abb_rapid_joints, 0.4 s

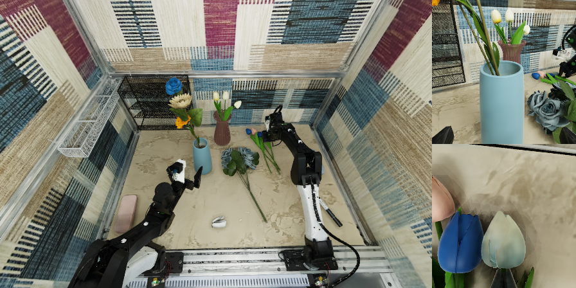R joints 5 151 136 -44 -1 -1, 626 -248 20, 51 5 -86, 11 -99 0, 3. L joints -20 64 15 49 3 0, 329 172 202, 92 -39 -1, -39 -92 0, 90. Camera -85 59 870, 62 0 -78, -2 -100 -2
T_ROB_R: MoveAbsJ [4.9,150.7,136.2,-43.6,-0.6,-1.3], vmax, fine, tool0;
T_ROB_R: g_MoveTo 2.8;
T_ROB_L: MoveAbsJ [-20.3,64.3,15.1,49.2,2.7,0.5], vmax, fine, tool0;
T_ROB_L: g_MoveTo 90.1;

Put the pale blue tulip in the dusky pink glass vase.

T_ROB_R: MoveAbsJ [7.2,128.9,118.1,-27.0,-2.4,-0.2], vmax, fine, tool0;
T_ROB_R: g_MoveTo 0.0;
T_ROB_L: g_MoveTo 90.8;
